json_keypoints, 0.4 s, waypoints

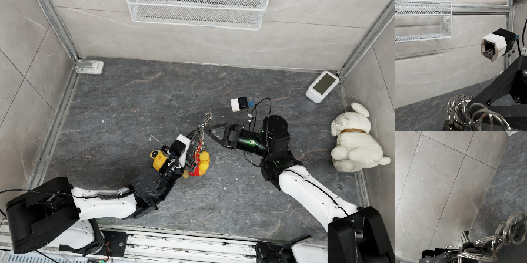R 302 -24 255, 26 96 -9, 37 -18 -91, 1. L 283 16 248, 88 -46 14, -45 -89 -8, 13. Camera -47 -12 924, 46 2 -89, 8 -100 1
{"right": {"points": [270.9, -139.2, 265.8, 297.8, -21.8, 264.9, 305.7, -25.7, 245.8]}, "left": {"points": [177.6, 70.9, 231.4, 275.3, 1.0, 247.1, 290.1, 30.0, 249.7]}}

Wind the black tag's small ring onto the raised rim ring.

{"right": {"points": [270.1, -137.4, 275.2, 295.9, -19.8, 275.6, 304.1, -23.2, 257.6]}, "left": {"points": [177.6, 70.9, 231.4, 275.0, 0.6, 247.2, 290.3, 30.5, 249.9]}}
